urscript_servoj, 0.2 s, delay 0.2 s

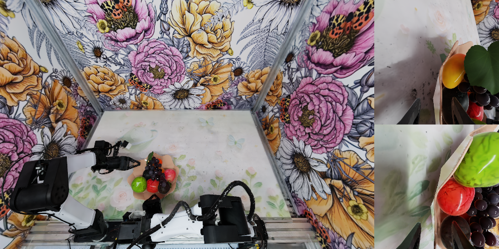R joints 91 114 74 -42 47 -12, 107 80 64, 73 13 -68, 66 14 74, 39. L joints 8 96 42 -25 58 15, 288 201 58, 21 -82 -53, -34 -56 75, 41. Camera -63 -62 797, 64 -1 -76, -1 -100 0
servoj([1.5958, 1.9852, 1.2839, -0.7250, 0.8275, -0.2174]) # right
rq_move(149) # right
servoj([0.1428, 1.6829, 0.7328, -0.4365, 1.0060, 0.2684]) # left
rq_move(144) # left

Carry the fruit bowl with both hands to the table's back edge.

servoj([1.5898, 1.9870, 1.2802, -0.7157, 0.8061, -0.2360]) # right
rq_move(147) # right
servoj([0.1295, 1.6543, 0.7166, -0.4045, 0.9954, 0.2513]) # left
rq_move(147) # left
